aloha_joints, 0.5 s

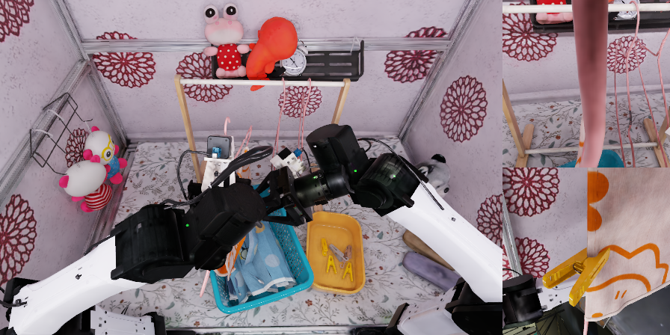R joints 47 86 104 -57 -38 69, 172 44 399, -3 86 -50, -5 -50 -86, 53. L joints -73 73 101 -63 -61 -32, 210 97 467, 96 -13 -26, -14 -99 -1, 4. Camera -130 61 886, 64 -1 -77, -2 -100 -1
[-1.275, 1.281, 1.762, -1.094, -1.064, -0.551, 0.04, 0.821, 1.498, 1.807, -0.986, -0.658, 1.200, 0.57]

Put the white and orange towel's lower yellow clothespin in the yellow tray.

[-1.275, 1.281, 1.762, -1.094, -1.064, -0.551, 0.00, 0.847, 1.533, 1.813, -0.934, -0.614, 1.244, 0.57]
